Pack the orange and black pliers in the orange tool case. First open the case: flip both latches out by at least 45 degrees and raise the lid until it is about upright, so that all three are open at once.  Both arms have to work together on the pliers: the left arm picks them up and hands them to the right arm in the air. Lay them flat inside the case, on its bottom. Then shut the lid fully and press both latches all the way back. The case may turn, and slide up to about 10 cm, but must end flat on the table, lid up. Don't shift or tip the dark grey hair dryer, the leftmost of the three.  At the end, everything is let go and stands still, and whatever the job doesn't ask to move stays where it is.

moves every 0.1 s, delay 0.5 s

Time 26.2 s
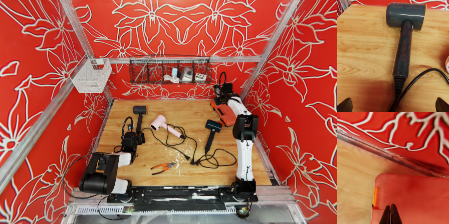C549 R597696453498573568592475530000 L441705378487550586599500515097

R498517503
R499516503
R499517502
R499517502
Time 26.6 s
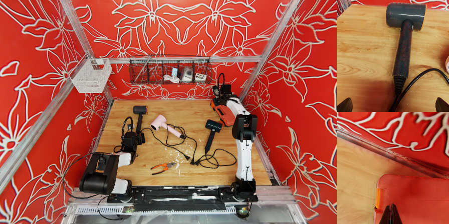C549 R595699453498574568592474531000 L441705378487550586599500515097

R499514501
R499511500
R500506499
hold
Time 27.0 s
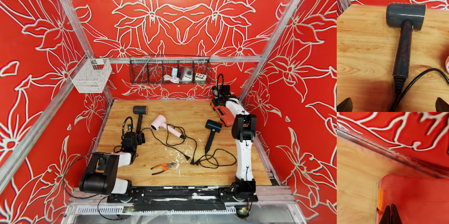C549 R595700453499573568592474530000 L441705378487550586599500515097

hold
hold
hold
R498500500
